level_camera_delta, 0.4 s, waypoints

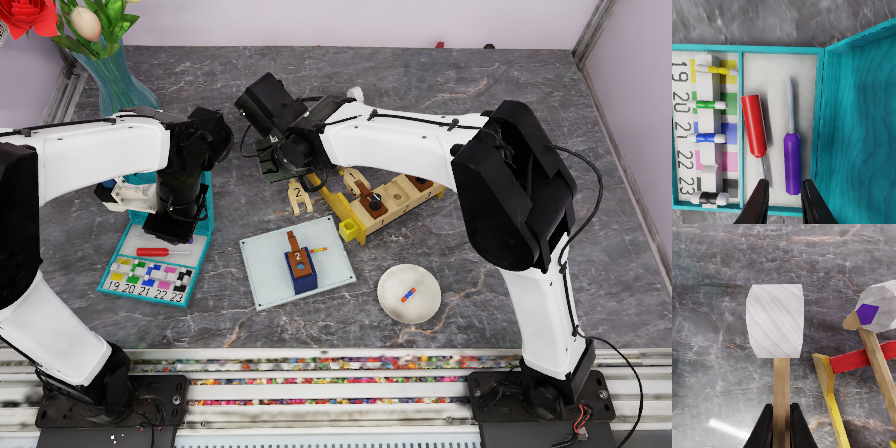R -78 621 493, -21 83 52, 94 4 32, 9. L -254 659 373, -30 95 3, 16 2 99, 22. Camera 709, 1 86 51, 100 -1 0

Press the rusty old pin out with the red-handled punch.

R500500500500500500491 L496501506503500503499
